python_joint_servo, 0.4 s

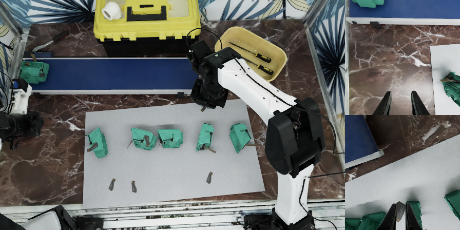R joints 28 120 99 -67 1 47, 364 -107 85, 3 1 -100, -32 -95 -2, 14. L joints 23 75 56 -48 10 20, 288 393 143, 42 -1 -91, 0 -100 1, 31. Camera -4 6 871, 39 -1 -92, -2 -100 0
right.servo_j([0.490, 2.096, 1.729, -1.167, 0.019, 0.818])
right.gripper.move(0.014)
left.servo_j([0.402, 1.307, 0.982, -0.832, 0.169, 0.352])
left.gripper.move(0.031)

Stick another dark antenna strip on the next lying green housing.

right.servo_j([0.616, 2.032, 1.751, -1.257, 0.024, 0.582])
right.gripper.move(0.009)
